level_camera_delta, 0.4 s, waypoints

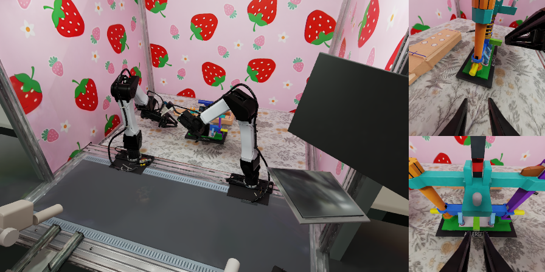R -4 767 1165, 23 50 84, 96 -1 -26, 22. L -169 796 1254, 90 43 -1, 2 -8 -100, 35. Camera 872, 0 58 82, 100 0 0

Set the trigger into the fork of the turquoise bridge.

R548408433465500536501 L470511558478452540499
